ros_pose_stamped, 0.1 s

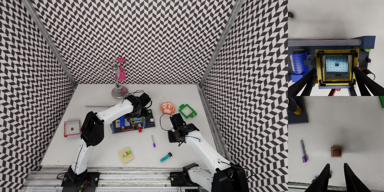R 212 -243 75, 26 3 -96, 9 -100 -1, 36. L 373 -4 75, 28 5 -96, 17 -99 0, 89. Camera -107 -60 880, 63 0 -77, 0 -100 -1
right_pose: {position: {x: 0.2123, y: -0.2434, z: 0.0745}, orientation: {x: -0.990, y: -0.042, z: -0.132, w: 0.011}}
right_gripper: {position: 0.0358}
left_pose: {position: {x: 0.3730, y: -0.0037, z: 0.0747}, orientation: {x: -0.986, y: -0.086, z: -0.146, w: 0.012}}
left_gripper: {position: 0.0893}

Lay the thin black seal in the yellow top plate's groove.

right_pose: {position: {x: 0.2125, y: -0.2433, z: 0.0745}, orientation: {x: -0.990, y: -0.043, z: -0.133, w: 0.011}}
right_gripper: {position: 0.0367}
left_pose: {position: {x: 0.3744, y: -0.0053, z: 0.0797}, orientation: {x: -0.985, y: -0.087, z: -0.150, w: 0.006}}
left_gripper: {position: 0.0901}
